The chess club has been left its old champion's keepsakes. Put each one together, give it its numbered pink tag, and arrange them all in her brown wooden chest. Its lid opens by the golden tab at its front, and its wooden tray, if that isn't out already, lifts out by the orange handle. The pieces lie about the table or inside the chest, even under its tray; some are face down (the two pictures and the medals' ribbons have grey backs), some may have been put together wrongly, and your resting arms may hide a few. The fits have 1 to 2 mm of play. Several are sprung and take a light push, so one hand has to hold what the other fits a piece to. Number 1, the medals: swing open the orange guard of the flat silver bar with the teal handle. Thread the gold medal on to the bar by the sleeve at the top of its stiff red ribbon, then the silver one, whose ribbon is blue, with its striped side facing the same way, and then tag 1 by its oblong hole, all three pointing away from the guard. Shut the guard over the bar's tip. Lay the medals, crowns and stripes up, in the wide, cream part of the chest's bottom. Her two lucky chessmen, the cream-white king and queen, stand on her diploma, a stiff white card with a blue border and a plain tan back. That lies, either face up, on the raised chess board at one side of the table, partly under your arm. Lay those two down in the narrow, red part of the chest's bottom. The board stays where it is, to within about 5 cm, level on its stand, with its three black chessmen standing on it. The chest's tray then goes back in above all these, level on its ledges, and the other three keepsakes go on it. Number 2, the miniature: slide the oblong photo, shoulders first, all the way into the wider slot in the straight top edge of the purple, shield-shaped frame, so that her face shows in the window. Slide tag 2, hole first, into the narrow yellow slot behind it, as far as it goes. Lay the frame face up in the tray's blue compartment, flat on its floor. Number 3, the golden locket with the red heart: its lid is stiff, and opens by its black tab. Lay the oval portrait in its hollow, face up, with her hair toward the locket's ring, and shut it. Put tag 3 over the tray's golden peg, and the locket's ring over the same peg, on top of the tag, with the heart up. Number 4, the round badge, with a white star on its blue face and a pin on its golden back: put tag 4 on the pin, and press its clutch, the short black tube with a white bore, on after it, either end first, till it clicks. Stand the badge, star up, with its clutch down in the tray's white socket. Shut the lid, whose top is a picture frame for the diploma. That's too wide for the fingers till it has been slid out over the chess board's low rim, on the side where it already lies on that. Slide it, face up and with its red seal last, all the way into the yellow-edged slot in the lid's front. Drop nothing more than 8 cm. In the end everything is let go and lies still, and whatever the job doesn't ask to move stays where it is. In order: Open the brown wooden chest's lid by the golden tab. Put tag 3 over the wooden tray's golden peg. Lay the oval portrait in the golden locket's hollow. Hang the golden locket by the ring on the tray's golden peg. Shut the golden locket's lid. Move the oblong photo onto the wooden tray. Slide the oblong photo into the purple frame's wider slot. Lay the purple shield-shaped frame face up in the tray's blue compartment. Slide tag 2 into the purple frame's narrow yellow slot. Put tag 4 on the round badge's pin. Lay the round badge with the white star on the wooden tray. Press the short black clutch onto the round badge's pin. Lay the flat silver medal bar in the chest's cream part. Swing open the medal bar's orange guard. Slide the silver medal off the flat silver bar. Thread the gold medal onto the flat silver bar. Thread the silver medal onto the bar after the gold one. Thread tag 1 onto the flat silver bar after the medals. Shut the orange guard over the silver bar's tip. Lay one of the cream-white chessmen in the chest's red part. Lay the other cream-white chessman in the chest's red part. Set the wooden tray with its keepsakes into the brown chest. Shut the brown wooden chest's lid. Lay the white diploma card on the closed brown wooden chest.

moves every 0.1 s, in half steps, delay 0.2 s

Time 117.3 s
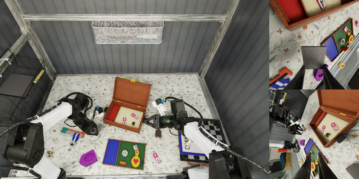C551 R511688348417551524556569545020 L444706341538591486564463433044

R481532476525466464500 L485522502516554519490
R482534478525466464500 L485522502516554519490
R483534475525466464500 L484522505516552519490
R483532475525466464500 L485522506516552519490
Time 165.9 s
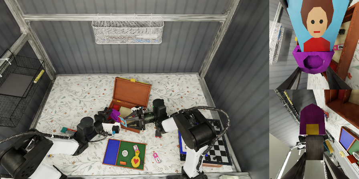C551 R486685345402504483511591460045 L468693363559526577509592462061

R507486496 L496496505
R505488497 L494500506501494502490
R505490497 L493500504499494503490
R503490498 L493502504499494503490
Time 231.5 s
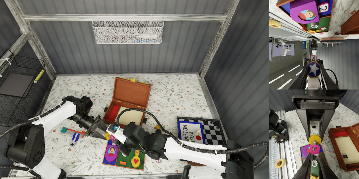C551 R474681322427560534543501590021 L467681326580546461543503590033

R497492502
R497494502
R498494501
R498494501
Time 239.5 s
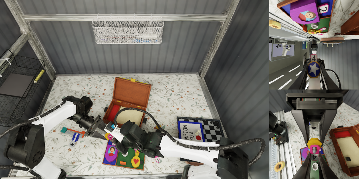C551 R471683324428561532543503590021 L466682326579547461543503590033

R494498506
R494498506
R493498504
R496496505
R498496504
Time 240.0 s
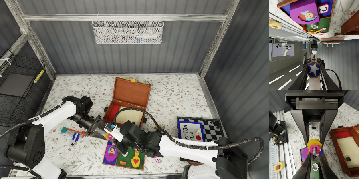C551 R470683324428561532543503590021 L466682326579547461543503590033

hold
hold
hold
hold
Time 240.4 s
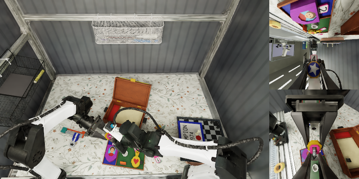C551 R470683324427561533543503590021 L466682326579547461543503590033

R501500502501500502514
R500500500501500502509
R502500499501500502507
R503502498
R504504500
R503506498
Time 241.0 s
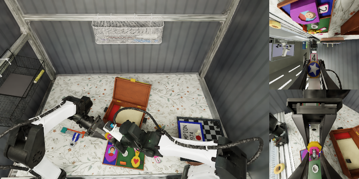C551 R469682324427559533543503590029 L466682326579547461543503590033

R503506498
R514498492
R523492488
R538480486
R548474488
R557476510492496482500
R560482534486494464500
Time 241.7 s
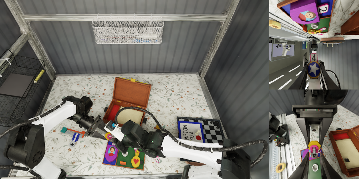C551 R472677323425556534543503590029 L466682326579547461543503590033

R545490534484492465500
R540500532482486462500
R549526531477482453500
R547534528475484454500
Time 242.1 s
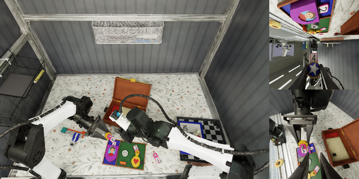C551 R479670333431564535545500589029 L466682326579547461543503590033

R548542530477484458500
R549554524476482459500
R545556525477482460500
R544566527478486462500
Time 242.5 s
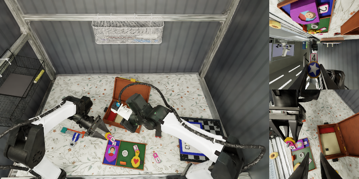C551 R484673342444578528543498590029 L466682326579547461543503590033

R542572519477484465500
R540578520478486467500
R532560511480488475500
R529560510481490476500
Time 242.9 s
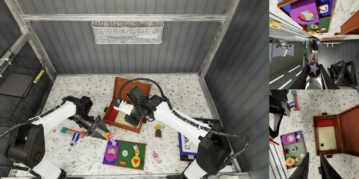C551 R490683351458588521539497592029 L466682326579547461543503590033

R530562512484490477500
R531572521483492475500
R531566514484492477500
R528558509485494479500
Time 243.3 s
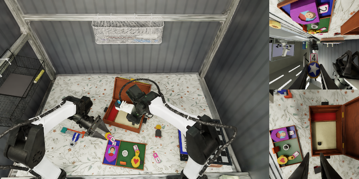C551 R493693356466593515536498593029 L466682326579547461543503590033

R524546505487494482500
R524540505488494484500
R523540500486496485500
R522536498487496487500
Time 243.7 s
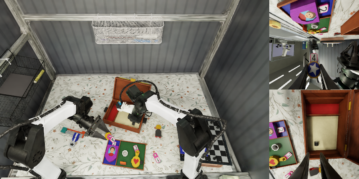C551 R495700360473595512534497594029 L466682326579547461543503590033

R519530496488496488500
R518528494488498488500
R516526495487498489500
R516526495488498491500
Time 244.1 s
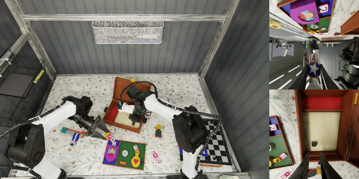C551 R497704361476597511533497595029 L466682326579547461543503590033

R516526495488498491500
R517522490488498491500
R514518489488498491500
R512514488489498493500
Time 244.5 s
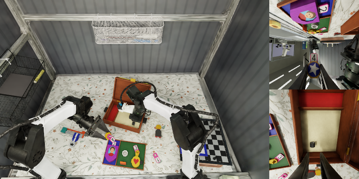C551 R498706363478597510532497595029 L466682326579547461543503590033

R511512487489500493500
R513512483489500493500
R513512483487500494500
R513512483488500495500
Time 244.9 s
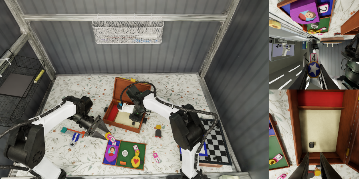C551 R497707363478597510532497595029 L466682326579547461543503590033

R511510484491500496500
R506504487494500497500
R501502490
R499502494
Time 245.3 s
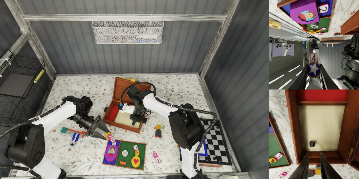C551 R499708362481598507532500595029 L466682326579547461543503590033

R496500498
R495500499
R496498500
hold
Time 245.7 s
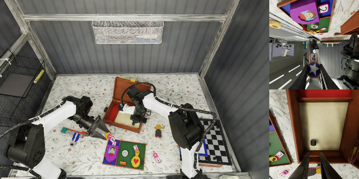C551 R500708361482598505532501595029 L466682326579547461543503590033

R494512501501500502508
R488524500501498502508
R488534500500500500505
R489542497
R491542493
R495540491
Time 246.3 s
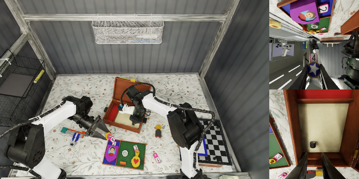C551 R498711362481598505532501595037 L466682326579547461543503590033

R498528492
R499526494
R499526494
R499526494
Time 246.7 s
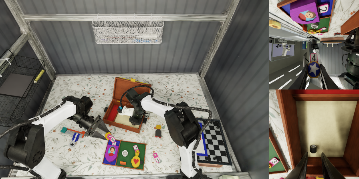C551 R498714362481598505531501595037 L466682326579547461543503590033

R500530493
R500530493
R501528490
R501524490
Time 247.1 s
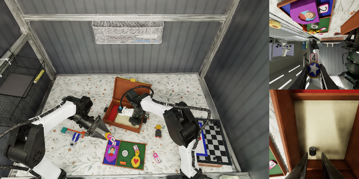C551 R497716362481598506531501595037 L466682326579546461543503590033

R501518490
R502514492
R501514490
R501514490
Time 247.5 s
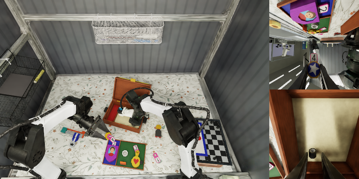C551 R497718362481598506531501595037 L466682326579546461543503590033

R503514489
R502512492
R502506496
hold
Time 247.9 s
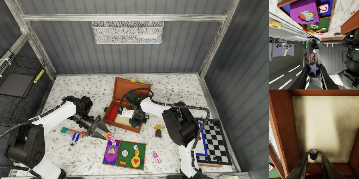C551 R498719361481598505531501595037 L466682326579546461543503590033

R500502500502500499464
R500500500500500500464
R502500499500500500484
R503500501500500500484
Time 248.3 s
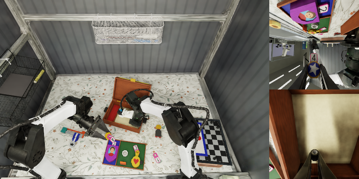C551 R497719361481598505532501595017 L466682326579546461543503590033

R502500499500500500484
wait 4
R502484499
R503468501
R505440492505496497490
R508410486509494492490
R504408491511494496490
R501392490519492493490
R507390484524490490490
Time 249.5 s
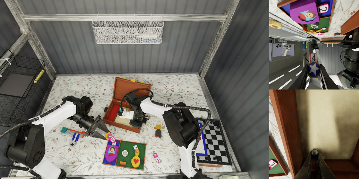C551 R499715358485599505530500595017 L466682326579546461543503590033

R512386474528488484490
R510406482523492488490
R515406482524492486490
R519406482526492485490
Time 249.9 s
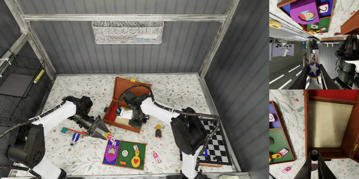C551 R498702354489599513524490597017 L466682326579546461543503590033

R521398476529490483490
R520388467535488481490
R525384467539488479490
R525404476533492481490
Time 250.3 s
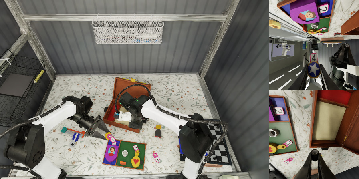C551 R500693348496597522516478596017 L466682326579546461543503590033

R529414474536492479490
R533422469539492475490
R536430458544490472490 L513504499491500505490
R540442453547488470490 L528508500483500510490
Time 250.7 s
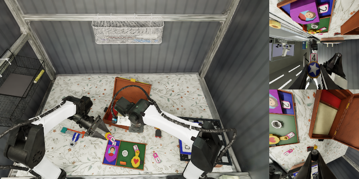C551 R501683342503593537505463593017 L466682326579546461543503590033

R548464455549490469490 L549512501472500519490
R548476460549490469490 L562516507465500523490
R543484463550490470490 L569518510462498527490
R540486465553490471490 L569518510459496529490
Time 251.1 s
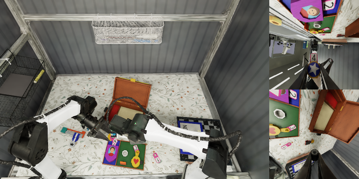C551 R504680331511583554487447584017 L473683325575546453545516588033

R530480484543496482490 L568518509458494532490
R524472505531502493490 L567516507457494533490
R516464519522506501490 L563516504456494531490
R514466520517506501490 L554514501459496529490
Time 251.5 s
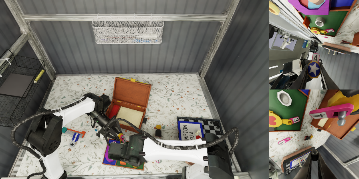C551 R507683324516572567474438574017 L484686326568547444543537582033

R514470515514504501490 L543510498461496525490
R504476514512504500490 L523502496473496518490
R494482513510502501490 L509496495482494513490
R486490511507502500490 L500494493487496510490
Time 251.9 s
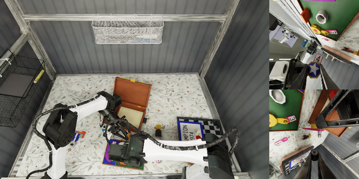C551 R508681325517569570475434571017 L492689327563544436538554575033

R478494511 L501496495491496505490
R473498509 L501496497493498504490
R472502507 L501496497495498503490
R472502507 L501496497
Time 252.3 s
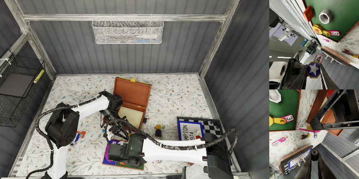C551 R507681326518568571476433570017 L492689326563544436535557574033

R474500506
R478496506
R481494507
R484492505
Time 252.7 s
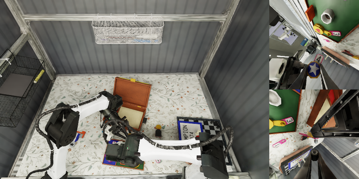C551 R505682326519568571476433570017 L492688326563543436534559573033

R484494505
R484494505
R485494506
R489494504
R494496501
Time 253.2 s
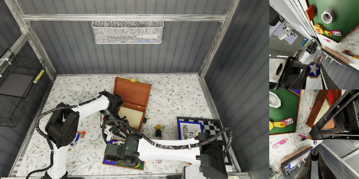C551 R504682327518568571476433570017 L492688326563543435534559573033

R498498501
hold
hold
hold
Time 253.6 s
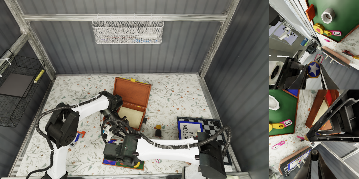C551 R503681327518567572477432569017 L492688326563543435534559573033

R498506501
R498512504499498498490
R498512504
R498512504
R499514503
R497514502499498494490
R497514502499498494490
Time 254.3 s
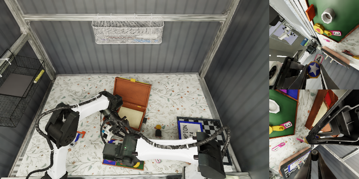C551 R502682327516567572477431569017 L492688326563543435534559573033

R498510501
R498504501
hold
hold
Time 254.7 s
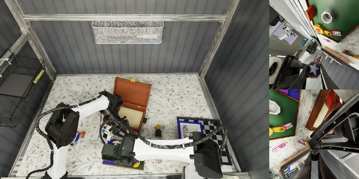C551 R501684327518567572476432569017 L492688326563543435534559573033

hold
R497502502498496497490
R496502500496496498490
R494502501496496498490
R491504501 L503500501
R487508501497498502490 L503498501499500498490
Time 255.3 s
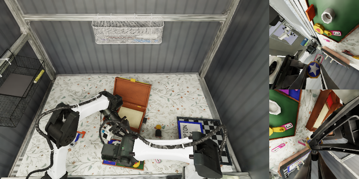C551 R500683327517567572475432569017 L492688326563543435534559573033

R486510499 L503498501
R483508499497498506490 L504496500498498497490
R481508500495500508490 L504496500497498495490
R480508498495500508490 L507496500497498495490
